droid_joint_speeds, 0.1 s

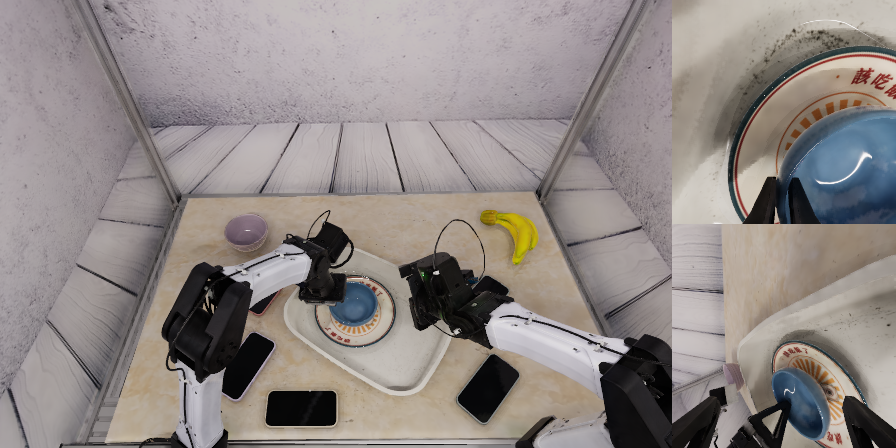R joints 35 80 46 -9 8 98, 330 -104 131, 68 30 -67, -62 -27 -74, 87. L joints -33 112 80 -44 3 -25, 348 76 50, 17 -17 -97, -15 -98 15, 8. Camera -146 37 885, 66 2 -75, 1 -100 -2

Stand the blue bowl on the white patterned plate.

[0.00, 0.00, 0.00, 0.00, 0.00, 0.00, 0.01, 0.00, -0.01, 0.00, -0.01, -0.02, 0.01, 1.00]
